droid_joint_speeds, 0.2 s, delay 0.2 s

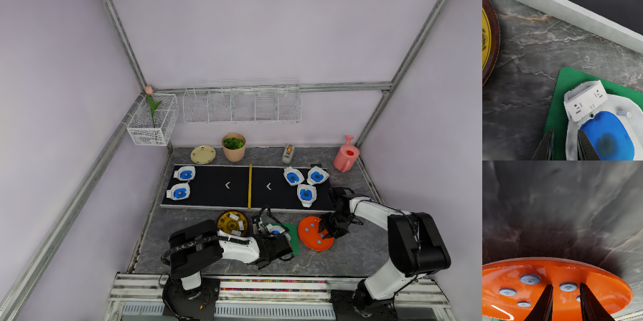R joints 11 99 53 -50 -16 69, 239 -213 19, -14 26 -96, -87 -50 0, 25. L joints -69 97 43 -15 -36 -82, 205 38 28, 63 -6 -77, 24 -93 27, 22. Camera -100 89 894, 64 8 -76, 9 -100 -3

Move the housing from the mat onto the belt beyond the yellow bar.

[0.01, 0.00, 0.00, -0.01, 0.02, -0.02, 0.89, -0.01, 0.00, -0.02, 0.02, 0.00, 0.00, 1.00]
